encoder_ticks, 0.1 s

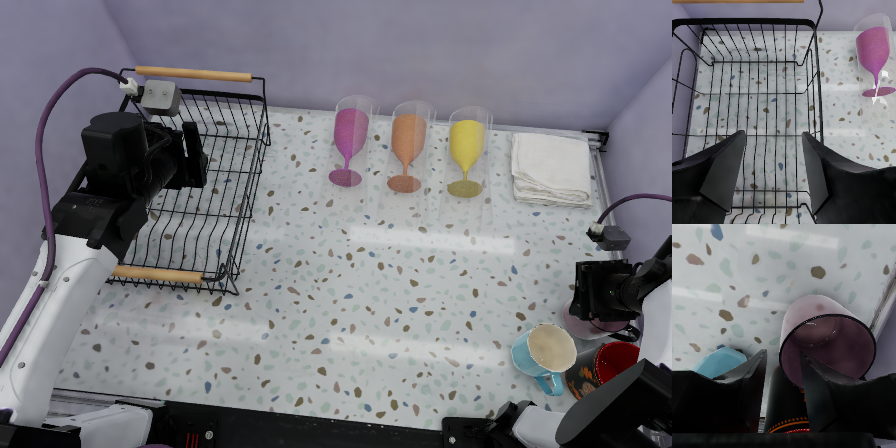R joints -42 83 58 -50 -15 -42, 223 -467 85, 36 3 -93, 5 -100 -1, 36. L joints -10 81 78 -26 -4 -2, 421 245 274, 87 -7 -49, -8 -100 -1, 57. Camera 5 -14 867, 44 1 -90, 1 -100 0
1575,2995,2709,1485,1874,1569,36,1938,2970,2932,1757,2000,2026,57

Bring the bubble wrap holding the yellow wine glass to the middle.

1620,2918,2704,1491,1857,1645,77,1938,2970,2932,1757,2000,2026,56
